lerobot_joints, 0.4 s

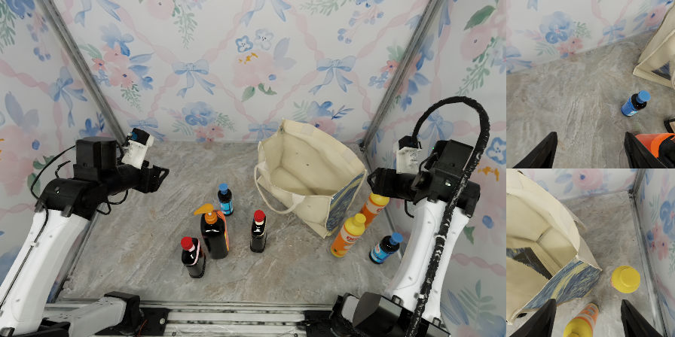R joints -30 73 92 -71 -25 -16, 290 -396 324, 69 7 -72, -5 -99 -15, 60. L joints -8 66 80 -50 10 8, 323 226 326, 75 -29 -59, -37 -93 -2, 65. Camera -112 -52 856, 64 1 -77, 1 -100 0
{"right_j1.pos": -30.3, "right_j2.pos": 73.1, "right_j3.pos": 92.1, "right_j4.pos": -70.7, "right_j5.pos": -24.6, "right_j6.pos": -15.7, "right_grip.pos": 65, "left_j1.pos": -8.2, "left_j2.pos": 65.7, "left_j3.pos": 79.7, "left_j4.pos": -50.0, "left_j5.pos": 9.8, "left_j6.pos": 8.1, "left_grip.pos": 70}

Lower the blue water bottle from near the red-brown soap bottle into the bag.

{"right_j1.pos": -36.9, "right_j2.pos": 53.6, "right_j3.pos": 69.6, "right_j4.pos": -66.3, "right_j5.pos": -8.3, "right_j6.pos": -4.7, "right_grip.pos": 65, "left_j1.pos": -8.2, "left_j2.pos": 65.7, "left_j3.pos": 79.7, "left_j4.pos": -50.0, "left_j5.pos": 9.8, "left_j6.pos": 8.1, "left_grip.pos": 70}
